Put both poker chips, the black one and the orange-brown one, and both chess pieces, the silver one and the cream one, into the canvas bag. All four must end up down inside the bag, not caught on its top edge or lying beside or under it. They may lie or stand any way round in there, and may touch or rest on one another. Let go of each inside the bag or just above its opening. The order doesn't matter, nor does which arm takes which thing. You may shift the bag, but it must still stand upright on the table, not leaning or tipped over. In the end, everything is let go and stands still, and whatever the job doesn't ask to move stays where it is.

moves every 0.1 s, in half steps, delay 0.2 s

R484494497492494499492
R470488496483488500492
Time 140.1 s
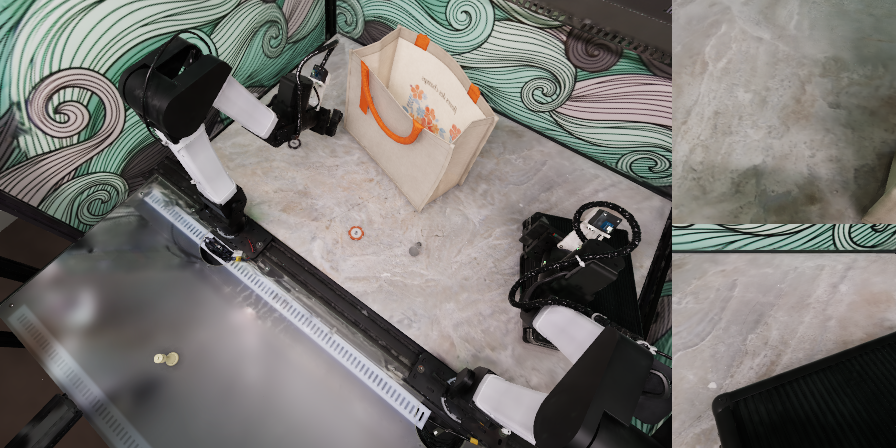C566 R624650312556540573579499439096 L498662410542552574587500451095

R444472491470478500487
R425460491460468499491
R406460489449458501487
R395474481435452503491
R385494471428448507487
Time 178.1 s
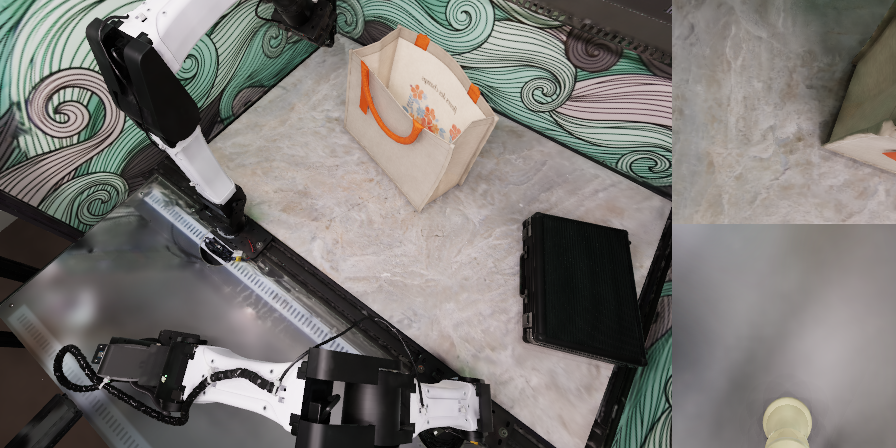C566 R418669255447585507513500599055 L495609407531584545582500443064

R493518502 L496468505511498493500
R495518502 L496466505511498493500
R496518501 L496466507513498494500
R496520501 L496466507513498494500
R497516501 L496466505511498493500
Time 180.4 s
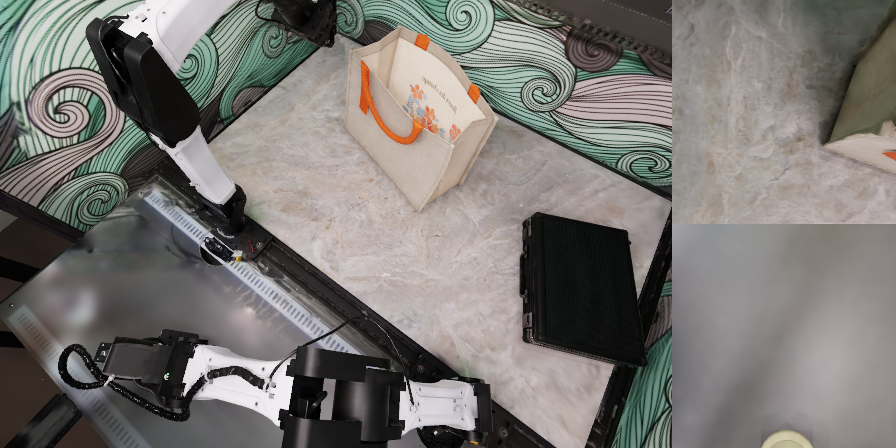C566 R416673255446584508514499599014 L495609407531584545582500443064

R505508498 L496468507511498493500
R505508498 L497472508511498493500
R505508498 L497472508511498493500
R505508498 L497472508511498493500
R505506498 L498472506510498495500
R505508498 L496474505510498495500
R505506498 L496476505508498494500
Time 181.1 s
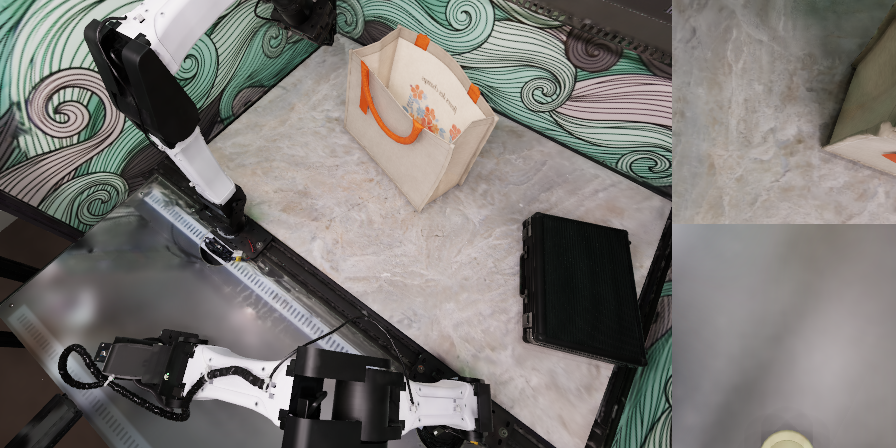C566 R416673255446584508514499599014 L495608407531583546583500444064

R505508498 L498480506508498496500
R505508498 L498484506506498496500
R505506498 L498484506506498496500
R505506498 L498484506505498498500
R505508498 L498484506505498498500
R505506498 L498484506505498498500
R505506498 L498484506505498498500
R505506498 L498484506505498498500
R505508498 L498486506505498498500
R505506498 L499486504505498498500
R505506498 L499490504
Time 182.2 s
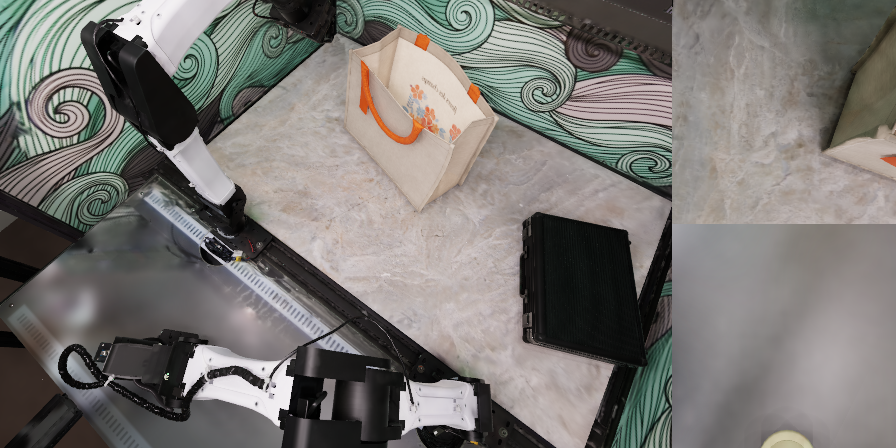C566 R416673255446584508514499599014 L495607407532582548583500444064

R505506498 L499490502
R511486499 L499490502
R517466500 L499490502
R535430508501502498490 L499490502
R554394514500504500490 L501492503
R574356532501508503490 L501492503
R576324549501512509490 L499494502
R584318565502516513490 L499496502
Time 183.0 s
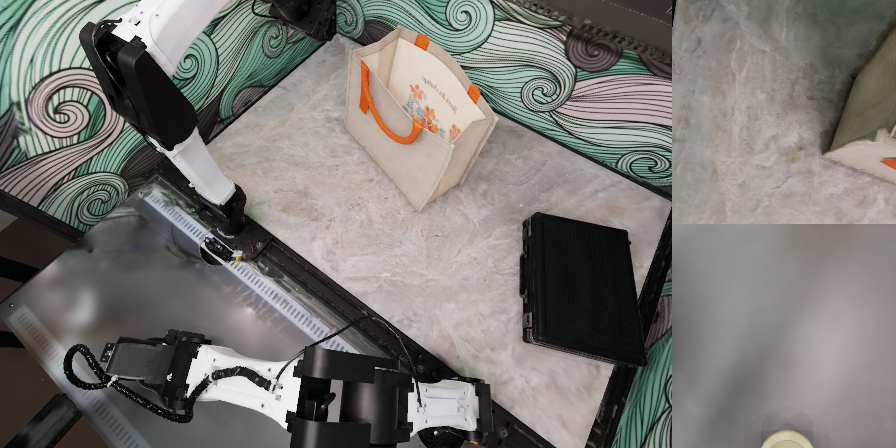C566 R423668256450586508515499599014 L495606408533581548583500444064

R595334568502518511490
R606360568502518507490
R610376567501520504490
R613384570501522504490
R616384574502524505490
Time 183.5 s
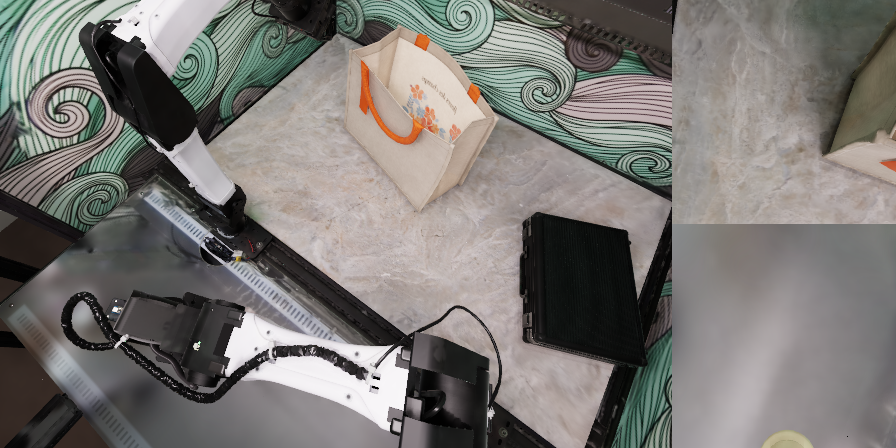C566 R439641270447583516527499596014 L495606408533581549583500444064

R620388577502526505490
R620390577502528505490
R623398578502530505490
R623402578502530505490
R623400578504532508490
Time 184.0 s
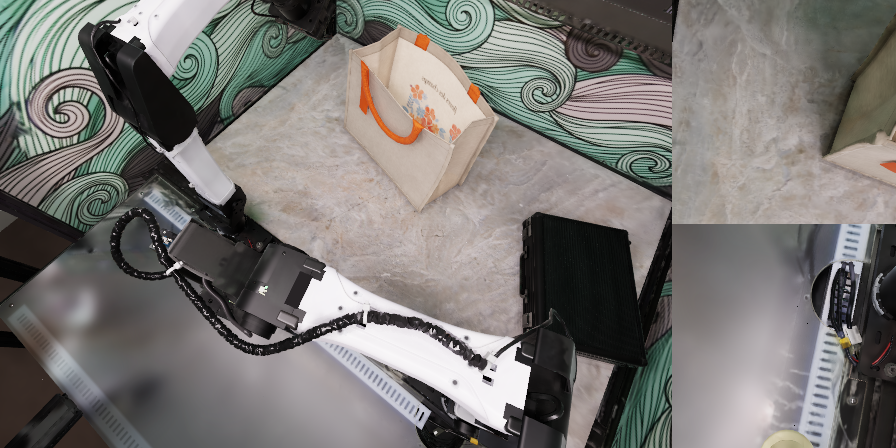C566 R460625288450582527546499589014 L495605408533581549583500444064

R621396579508532509490
R619394579509534511490
R618396581509534510490
R618404581509536510490
R620410581508536507490
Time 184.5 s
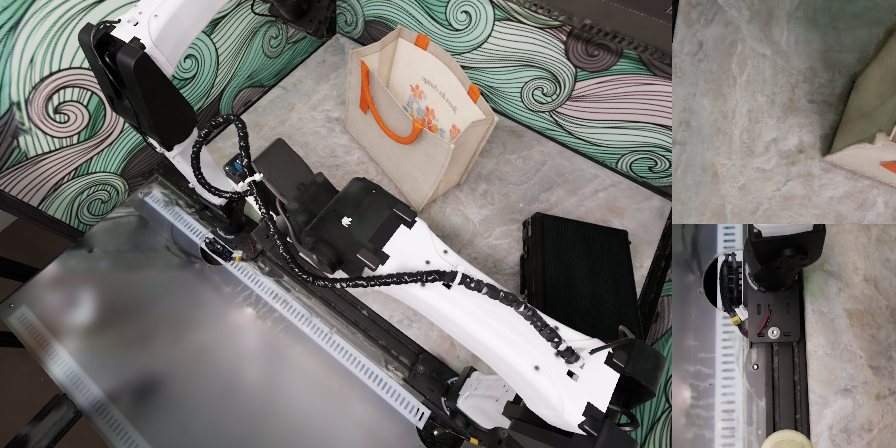C566 R483613308458581540568499574014 L495605408533581549583500444064

R621420579508536507490
R619428583508536507490
R616446586505536504490
R613460589503536503490
R611470591504534501490
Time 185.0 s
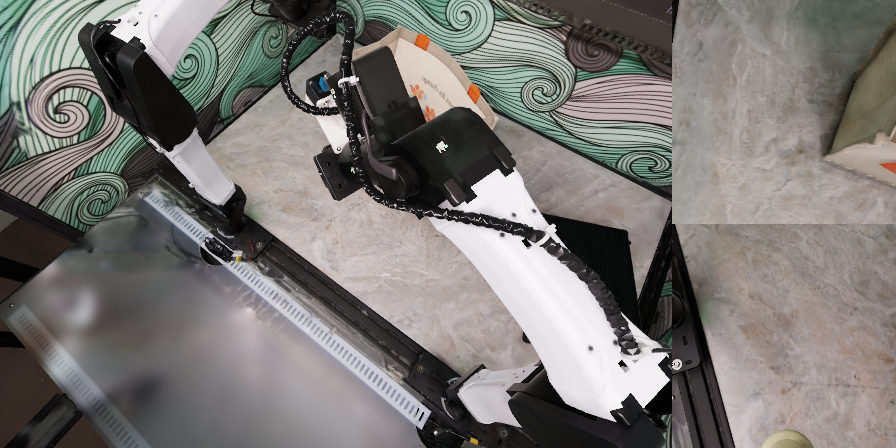C566 R508601328469578554586499551014 L495605408533581549583500444064

R613474589506532502490
R611480589506532502490
R612486591508530503490
R608500592508528503490
R606510593508526503490
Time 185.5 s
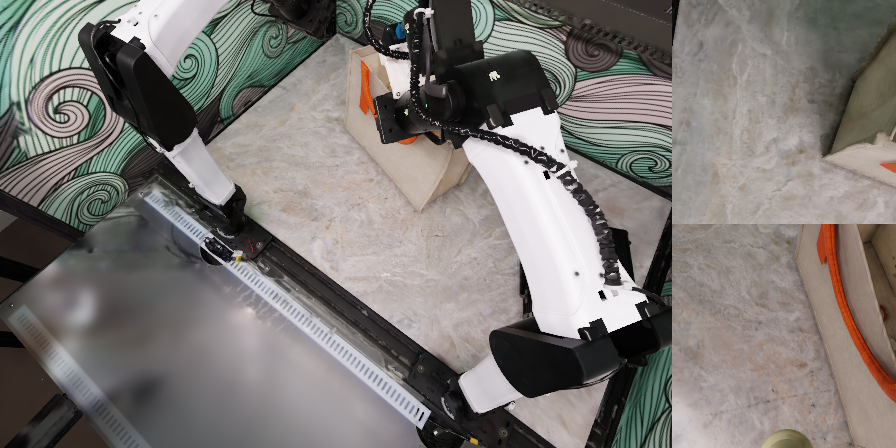C566 R531602349485579560596499527014 L495605408533581549583500444064

R597522594509524503490
R590530594511522504490
R572530580512516502490
R559526569514512503490
R537508553516508503490
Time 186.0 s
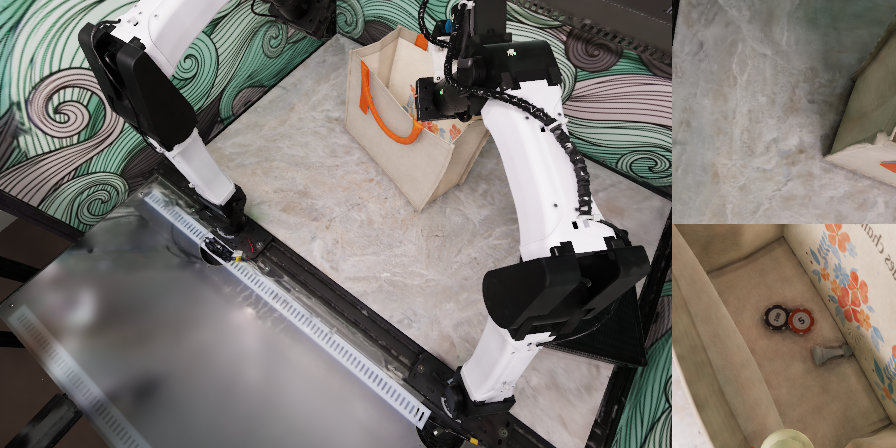C566 R552616366496581558600499508014 L495605408533581549583500444064

R525498538514504503490
R514490526512502502540
R507486515510500501540
R503486510510500501532
R504486506508500503500
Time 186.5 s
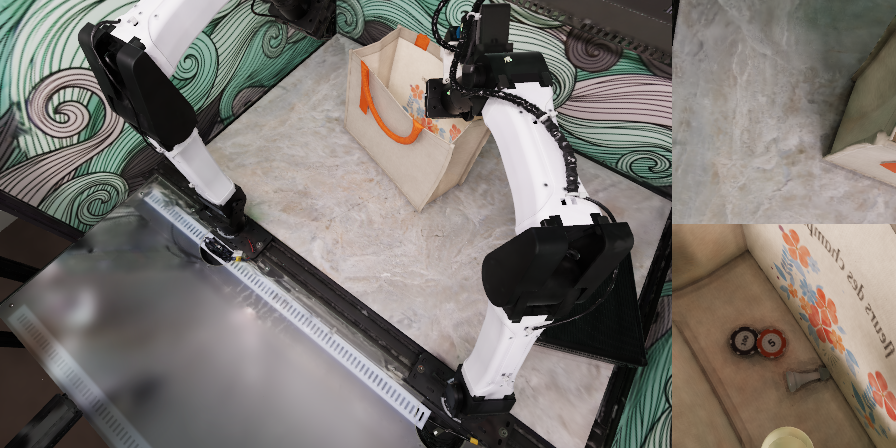C566 R557621372498579561600499504051 L495605408533581549583500444064

R504464489508500501500
R505440474510500501500
R505412447510500501500
R506378422512500502500
R506354407516500501500
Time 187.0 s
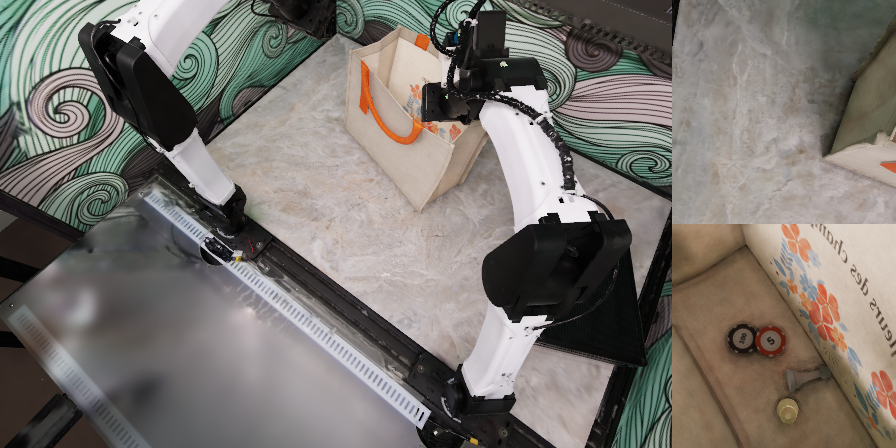C566 R557624371499581559600499504054 L495605408533581549583500444064

R506352403516500501500
R506382415510500501500
R508416429
R505446453
R505456466
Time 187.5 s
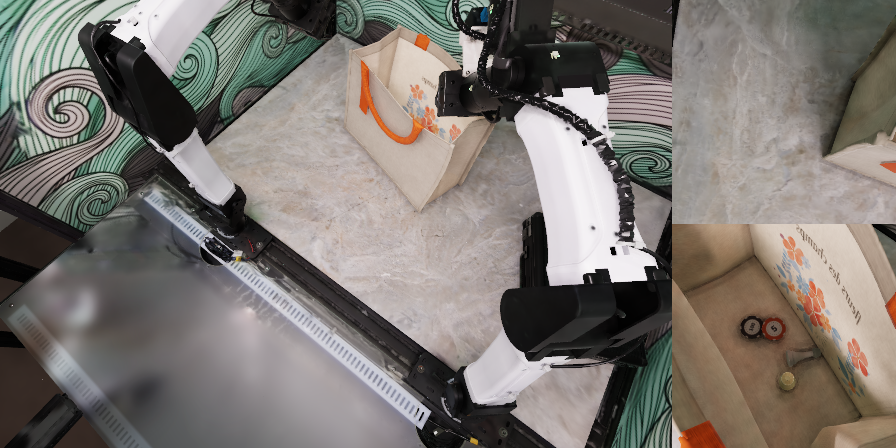C566 R557604358498577564600499504054 L495605408533581549583500444064

R505452474508500501500
R505446480512500502500
R504446482512500502500
R504446482512500502500
R504444482512500502500
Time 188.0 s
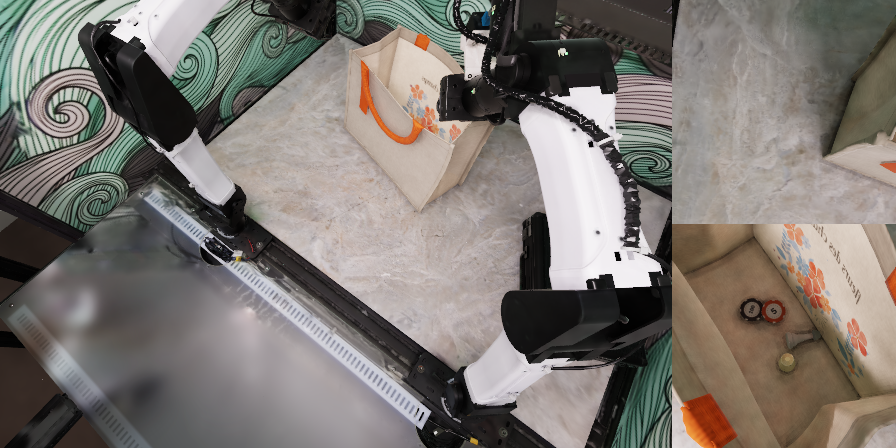C566 R557605356499580560600499504054 L495605408533581549583500444064

R506444483514500503500
R506444483514500503500
R505444485514500503500
R503444484514500503500
R501444484514500503500
R501444484514500503500
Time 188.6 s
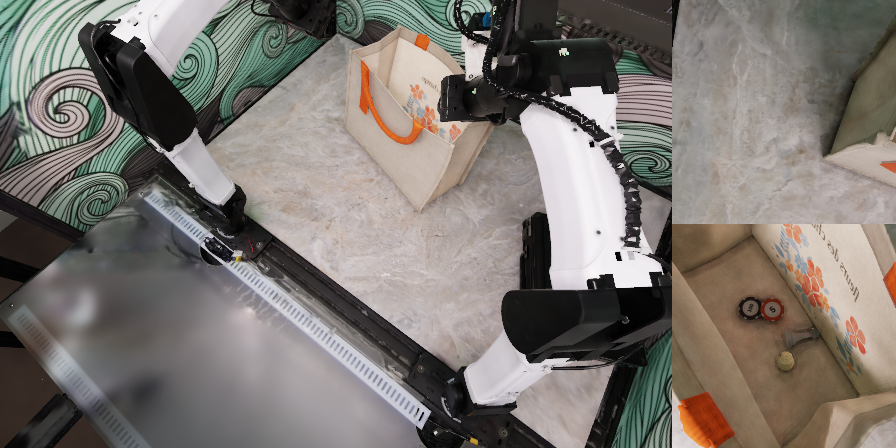C566 R558605356499580560600499504054 L495605408533581549583500444064

R501444484514500503500
R501444484514500503500
R501444484514500503500
R503448486512500502500
R503462491510500501500
R501484498
hold
R499508504
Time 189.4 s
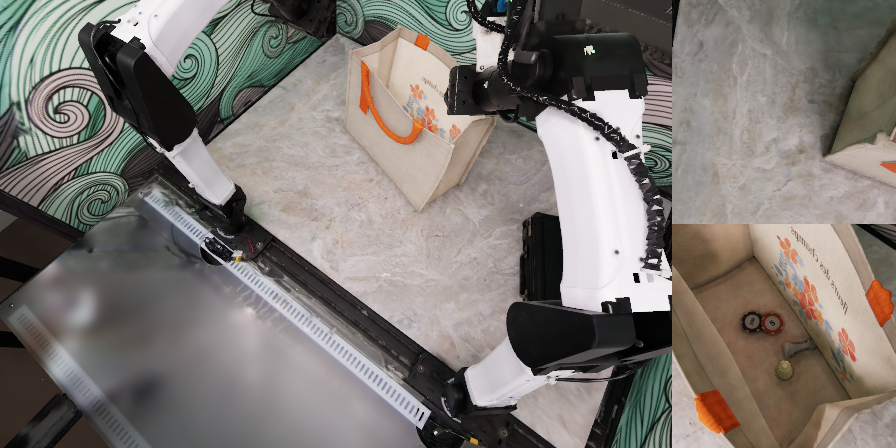C566 R558597353499575566600499504054 L495605408533581549583500444064

R499508504
R499508504
R499508504
R499508504
R499508504
R499508504
R499508504
R499508504
R499508504
R499508504
R499508504
R499508504
R499508504
R499506502
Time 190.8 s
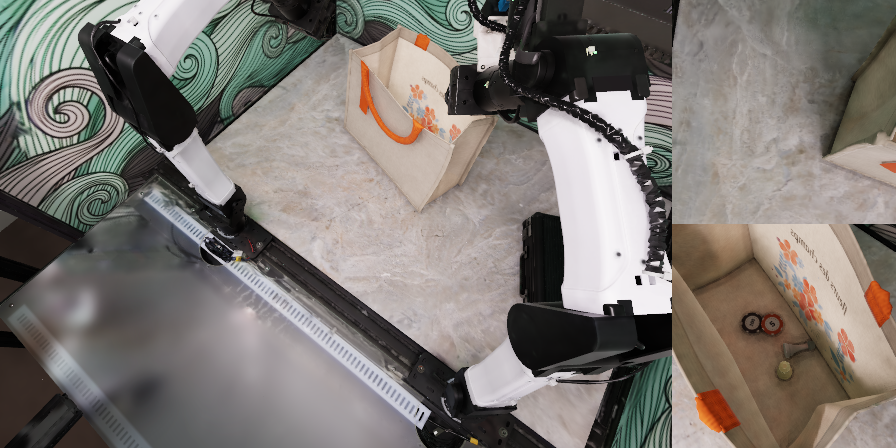C566 R558598353499575566600499504054 L495605408533581549583500444064

done
